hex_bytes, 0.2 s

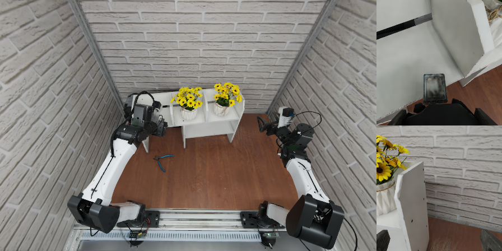R 390 547 520, -30 1 95, 95 1 30, 94. L -143 572 486, 21 66 72, 95 3 -30, 70. Camera 885, 0 76 64, 100 0 0

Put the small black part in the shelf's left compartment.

8008008008008008000018AC75A8C47D0849808732
